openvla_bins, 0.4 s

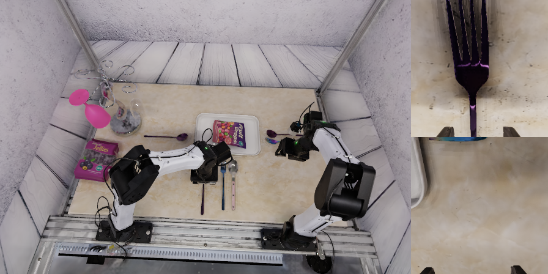R 323 74 931, -26 37 89, 95 27 16, 55. L -4 181 933, 1 53 85, 100 2 -2, 34. Camera 927, 0 -51 -86

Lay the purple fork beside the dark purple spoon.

128 129 128 128 127 128 148 128 132 134 130 129 129 93
